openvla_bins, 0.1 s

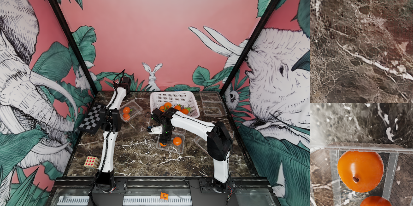R 67 220 837, -1 65 76, 20 -75 63, 80. L -266 -31 1055, -37 27 89, 73 -50 46, 79. Camera 882, 1 -64 -77

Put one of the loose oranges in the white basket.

128 128 128 128 128 128 216 128 127 128 128 128 128 216
